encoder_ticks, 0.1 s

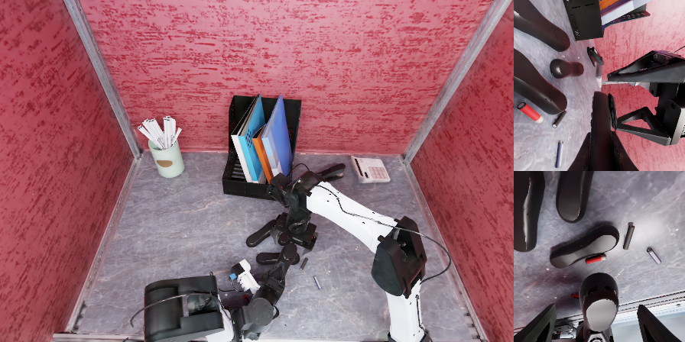R joints 42 118 106 -82 -11 68, 263 -32 129, -17 8 -98, -45 -89 1, 80. L joints -76 103 18 74 -47 -92, 204 1 110, 87 -47 -13, 6 -16 98, 20. Camera -111 81 910, 65 -1 -76, -1 -100 1
2520,3391,3254,1112,1926,2819,80,1182,3220,2253,2884,1509,999,20

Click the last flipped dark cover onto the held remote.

2545,3452,3305,1056,1969,2849,82,1181,3226,2256,2885,1501,1346,0
